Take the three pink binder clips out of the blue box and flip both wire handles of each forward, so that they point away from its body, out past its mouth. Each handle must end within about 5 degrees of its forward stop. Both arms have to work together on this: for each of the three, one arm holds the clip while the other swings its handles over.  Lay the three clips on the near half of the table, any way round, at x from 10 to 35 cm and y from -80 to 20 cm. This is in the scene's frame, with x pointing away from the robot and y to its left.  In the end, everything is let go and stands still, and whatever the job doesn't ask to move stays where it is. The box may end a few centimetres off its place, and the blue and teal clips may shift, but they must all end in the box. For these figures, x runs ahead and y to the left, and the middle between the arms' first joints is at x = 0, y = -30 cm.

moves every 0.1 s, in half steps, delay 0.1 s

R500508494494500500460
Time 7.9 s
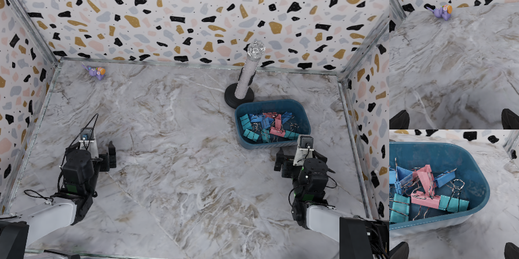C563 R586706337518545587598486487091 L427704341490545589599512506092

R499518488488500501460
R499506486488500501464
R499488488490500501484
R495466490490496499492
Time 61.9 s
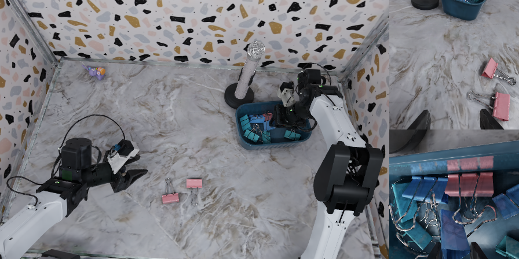C563 R573711362475595518597525503026 L467695320577550539550490414050

R508446501512498499500
R506446504512498499500
R508446503512498499500
R508446503512498499500
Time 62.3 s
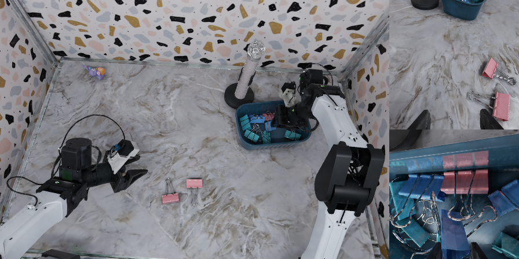C563 R573710362475595518597525503026 L467695320577550539550490414050

R506452504512498499500
R506466504508498501500
R502488502
R500504500
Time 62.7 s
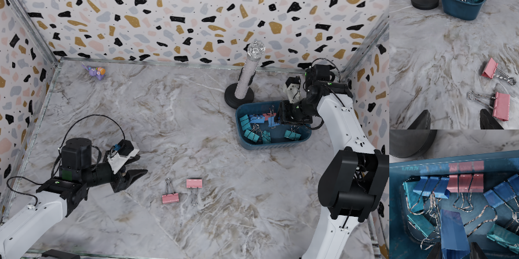C563 R574702362475594524597524506026 L467695320577550539550490414050

R496512498
R496512498
R496512500
R498510500
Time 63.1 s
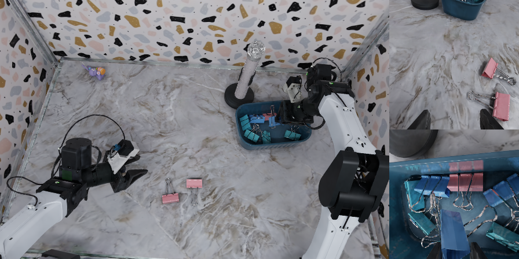C563 R574702362474594523597525506026 L467695320577550539550490414050

R498510500
R500510500
R500510500
R500510500
R500510500
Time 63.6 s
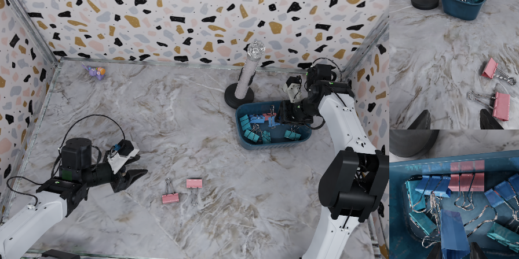C563 R574702362474594523597525506026 L467695320577550539550490414050

R500506500
hold
hold
hold
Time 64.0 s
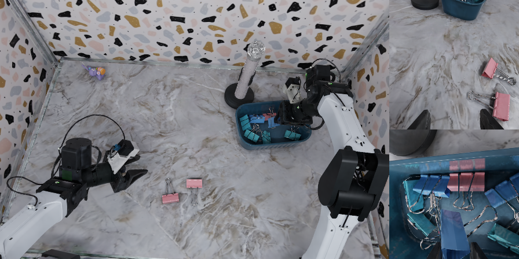C563 R574704362474594522597525506026 L467695320577550539550490414050

hold
R509504489495500490500
R519508477489498481500
R522508468484492469500
R524506462481488459500
R516504463479482451500
R509506459476478447500
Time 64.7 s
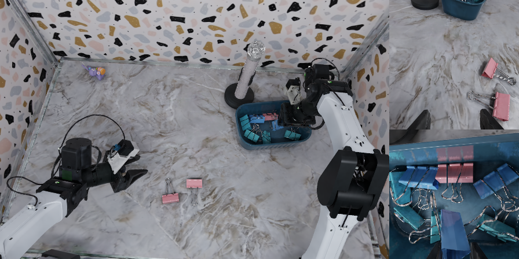C563 R577703359485597517599514507026 L467695320577550539550490414050

R504506468481478451500
R502508476483482457500
R507520482488486467500
R509530487492492474500
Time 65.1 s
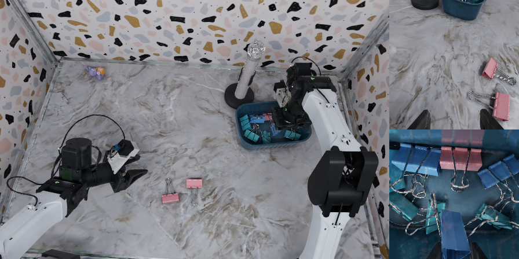C563 R574704356504600509598495519026 L467695320577550539550490414050

R513540483491496483500
R513548479489498487500
R511542481491498491500
R507534484493498492500
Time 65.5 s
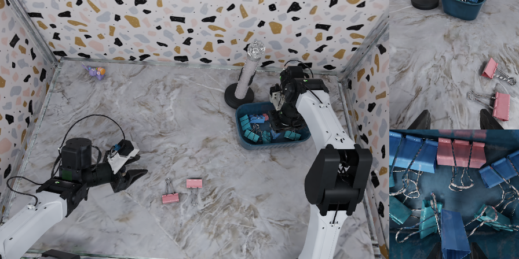C563 R575709355508600506598491520026 L467695320577550539550490414050

R507522487495498492500
R507514489495498492500
R507510489495498492514
R505510490495498492514
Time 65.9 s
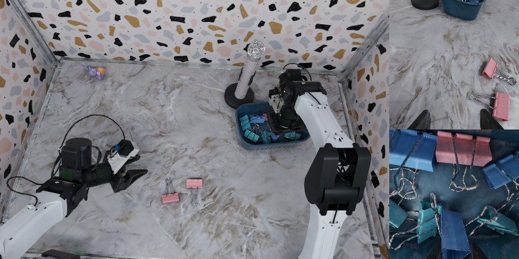C563 R575710354508600505597491521027 L467695320577550539550490414050

R507510487495500492510
R505510486494500494500
R501504482492500497500
R499496480492500499500
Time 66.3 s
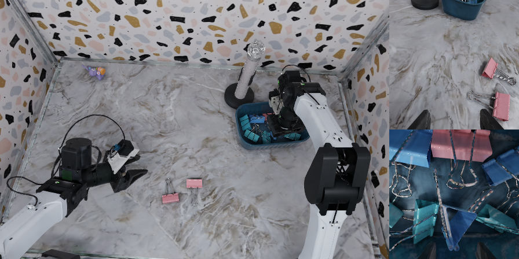C563 R576711353510599504597489521038 L467695320577550539550490414050

R494476504504502502500
R488456533516504505500
R485446569535508512496
R482442597551512517500
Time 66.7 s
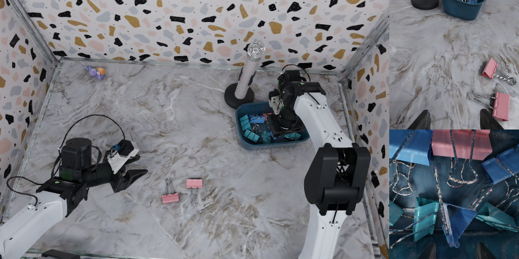C563 R575709354510599505597489521038 L467695320577550539550490414050

R486464587549516521500
R491476571548518523500
R495478546535514520500
R498466536529512514500
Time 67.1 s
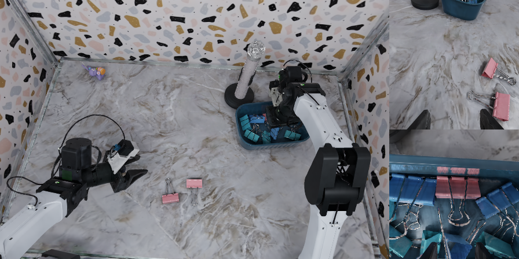C563 R573711363504598521599493514035 L467695320577550539550490414050

R500454534527510510500
R498452526521508509500
R499454518516506507500
R499454516514504507500
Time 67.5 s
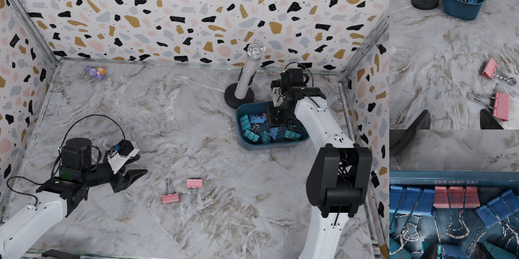C563 R573711366503597526599494512035 L467695320577550539550490414050

R499454514514504507500
R501458512512504505500
R503472508508504503500
R502490504
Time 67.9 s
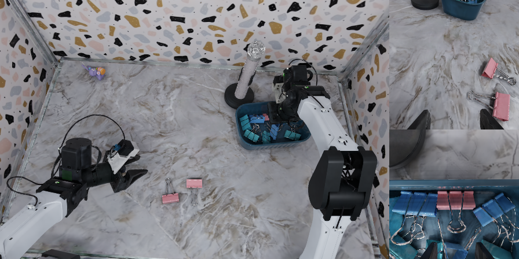C563 R573705367501595532599495510035 L467695320577550539550490414050

R500506500
R500508500
R500508500
R500508500
R500506500
R500506500
R500506500
R500506500
R500506500
R500506500
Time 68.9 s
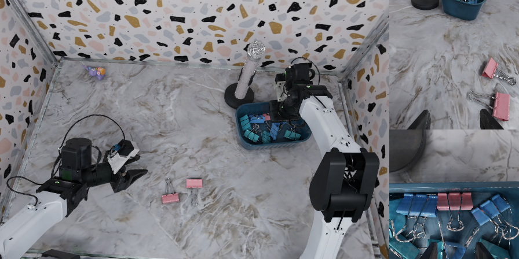C563 R573705368501595533600496509035 L467695320577550539550490414050

R500508498
R500508498
R500508498
R500506498
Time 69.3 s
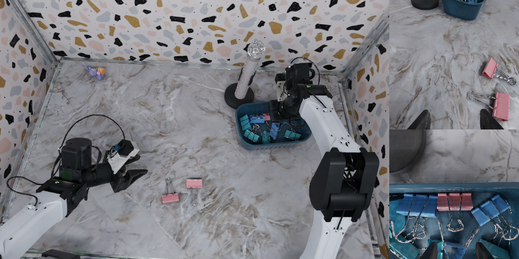C563 R573705368501595532600496509035 L467695320577550539550490414050

hold
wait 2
R499504508502500500500
R497506518504500500500
R497518520
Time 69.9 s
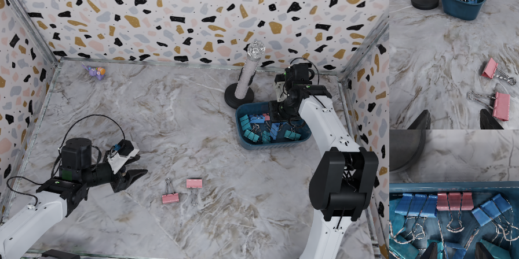C563 R573706368501595531600496509035 L467695320577550539550490414050

R499528522
R501530518
R501530514502500500500
R501526510
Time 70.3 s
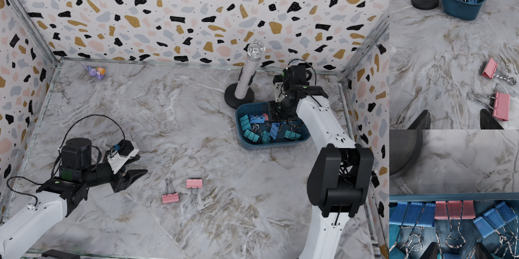C563 R573710370501595532600496509035 L467695320577550539550490414050

R500524506
R500518504
R498514504
R498514502500500500494
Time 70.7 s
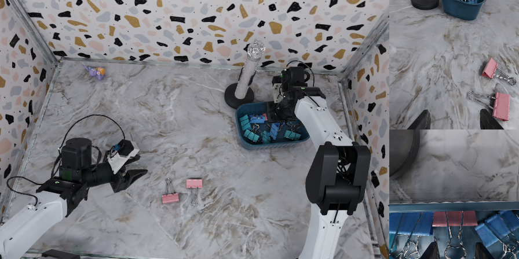C563 R573712371501595532600496509035 L467695320577550539550490414050

R500514500500500500494
R500514498498500500488
R500510500500500500488
R500510498500500500488
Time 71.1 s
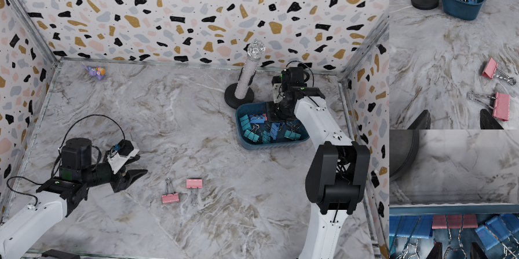C563 R573713371501595532600496509023 L467695320577550539550490414050

R500508498500500500488
R500510496498500500489
R500510494498500500494
R499508486494498500494
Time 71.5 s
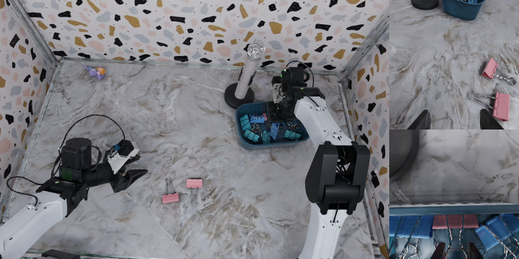C563 R573713371501595532600496509020 L467695320577550539550490414050

R501506478490498501494
R502484472486498499504
R504462466484500499500
R506428468484500501500
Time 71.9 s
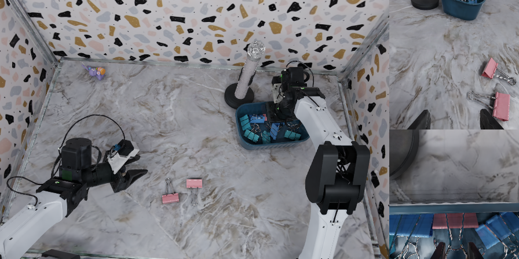C563 R573712370501595530600496509020 L467695320577550539550490414050

R507400478490500501500
R508378497500500500500
R509374507506500500500
R508404505506498500500
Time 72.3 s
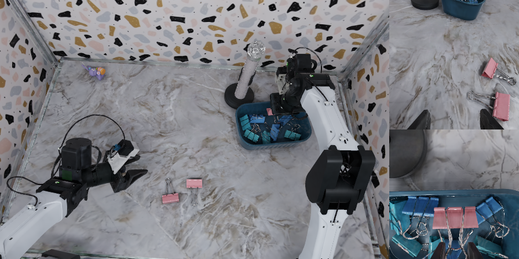C563 R574694372501595532600496509020 L467695320577550539550490414050

R506440502502498500500
R505482488494498500500
R505498488492498499500
R505498488494498500500
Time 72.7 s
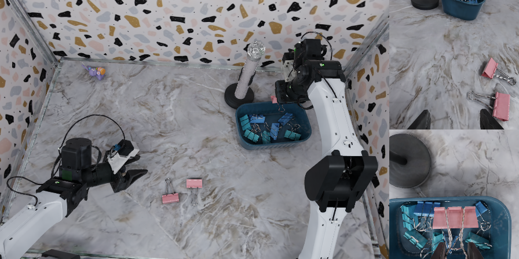C563 R574687373501594534600496508020 L467695320577550539550490414050

R504492494
R504486498
R504484498
R502488500
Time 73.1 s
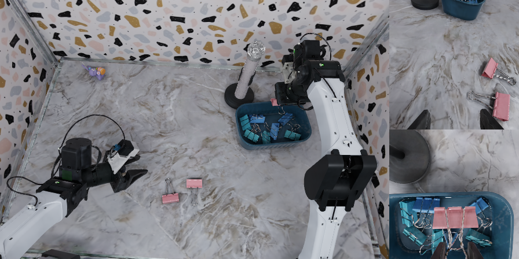C563 R574688372501595532600496509020 L467695320577550539550490414050

R502494498
R500496498
R498496500
R498496500
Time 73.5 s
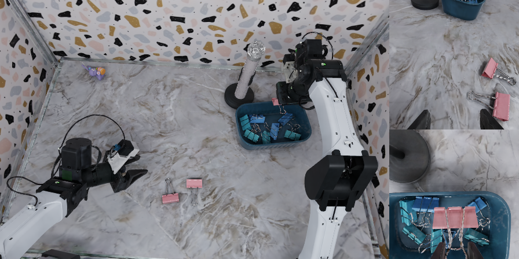C563 R575687372501595532600496509020 L467695320577550539550490414050

R498496500
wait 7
R498492504506502500500 L498498506502496500500
R497486508510502499500 L497496512502492502500
R482476469512500503500 L504484528506488502500
R465458430512498505500 L511474543508484501500
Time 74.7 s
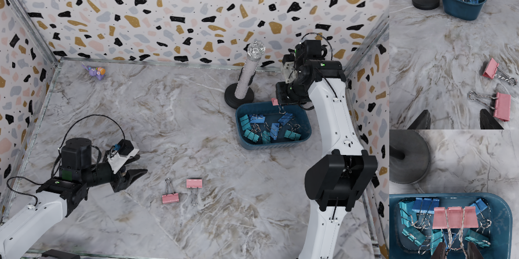C563 R575689372500595532599496509020 L467695320576551540551490415050

R429436402517490513500 L528452566514482499500
R396414409529484520500 L546432583520480497500
R361424423532472528500 L560414594524478492494
R343440430530466532500 L566408596525476490494
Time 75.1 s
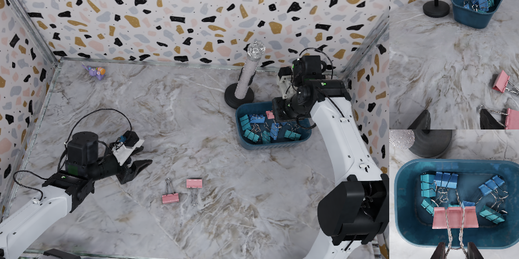C563 R565682354494593536599501516020 L471690327574549547556494418049

R332450451528460536500 L572408591523476486500
R325454461527458538500 L574408587523476482500
R325452486527454540500 L577416575521478481500
R328450501525452540500 L580420563521482479500
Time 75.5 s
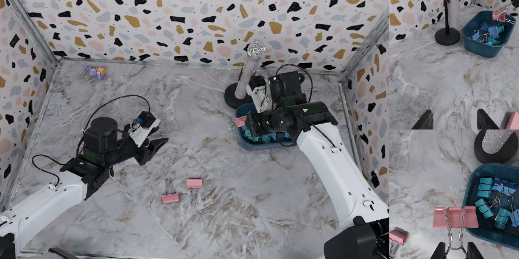C563 R535675344468585542590514541020 L485678340572539557562500422045

R349454522522458537500 L569432548517486481500
R368462535518464531500 L559442538513488483500
R406474540514476523500 L536454528511490487500
R438486530509484515500 L526462522509492489500
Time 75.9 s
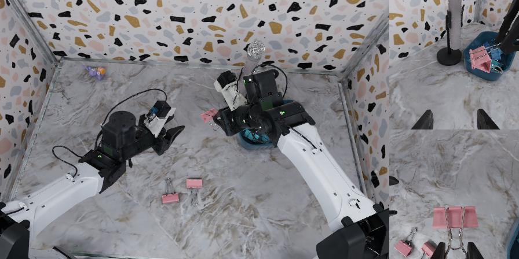C563 R517670346449575541579522557020 L493673344572533561565500424045

R467490516507490510500 L513472517507494491500
R479488511506494506500 L511474515506496494500
R483490509506494504500 L513476511506496494500
R485492509506496504500 L513476511506496496500
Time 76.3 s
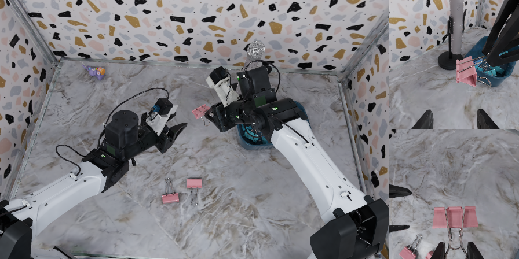C563 R513669348445573540576524560020 L494672345571531563566499425045

R484494507504496504500 L511478511506498496500
R484496507504496504500 L513478509506498496500
R486496507 L509480509506498496500
R490498505 L506488506
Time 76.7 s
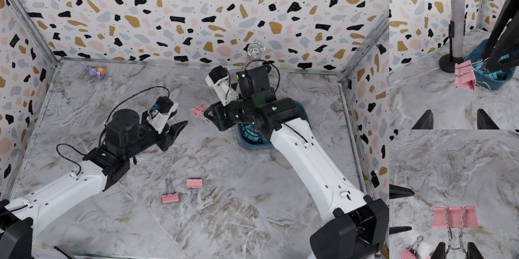C563 R512668349444572541575524561020 L495670346571529564567500425045

R496498504 L502494504
hold
hold
hold
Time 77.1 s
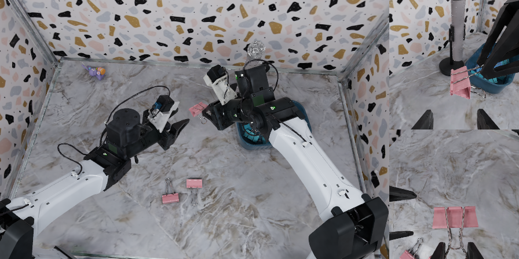C563 R511668349443571541574524562020 L496669347571528564567500426045

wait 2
L514496499502500498500
L526492500504498498500
L531496508
L527502516
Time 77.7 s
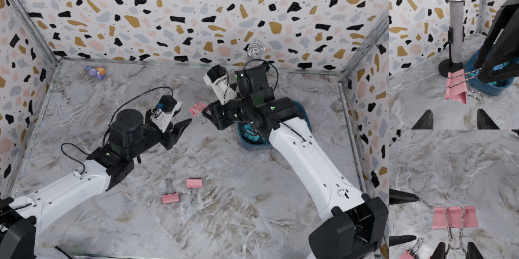C563 R511668349443571541574524562020 L499668346572527564567500425045

L518508523
L514510523
L511508517
L509504513
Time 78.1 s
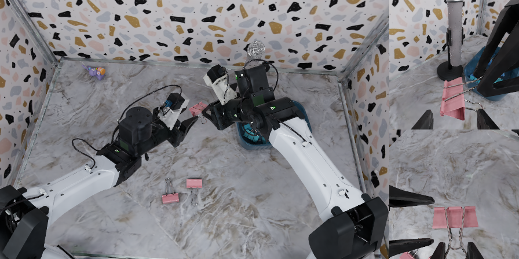C563 R511668349443571541574524562020 L502670350571527565567501426045

L507500508
L506500506
L504500504
hold
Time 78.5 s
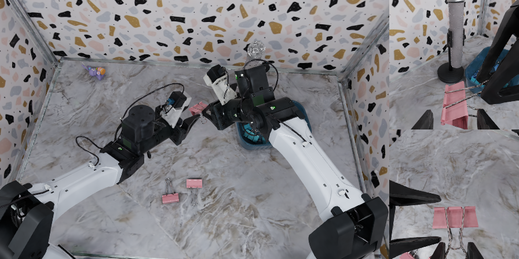C563 R511668349443571541574524562020 L504670351571526565567501426045

hold
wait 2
L498502500498500500494
L498502500498500500494
L498500500498500500488
